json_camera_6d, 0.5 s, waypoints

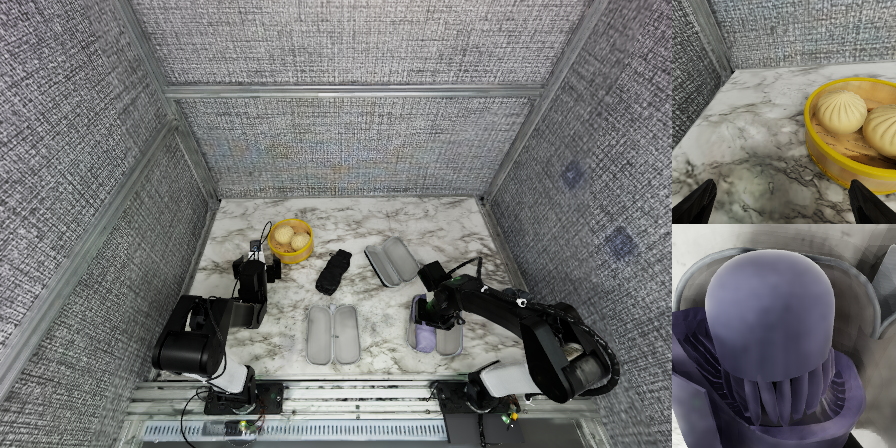R 272 301 882, -10 60 79, 98 21 -3, 53. L -253 112 939, -20 -49 85, 98 -4 21, 92. Camera 905, -1 -63 -77
{"right": {"position": [0.272, 0.301, 0.882], "rotation": [0.184, -0.768, 0.613, 0.977, 0.210, -0.031], "gripper": 0.053}, "left": {"position": [-0.253, 0.112, 0.939], "rotation": [0.071, -0.869, -0.490, 0.977, -0.038, 0.209], "gripper": 0.092}}

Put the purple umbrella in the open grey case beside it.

{"right": {"position": [0.274, 0.302, 0.883], "rotation": [0.186, -0.769, 0.612, 0.978, 0.204, -0.042], "gripper": 0.066}, "left": {"position": [-0.253, 0.112, 0.939], "rotation": [0.071, -0.869, -0.490, 0.977, -0.038, 0.209], "gripper": 0.092}}
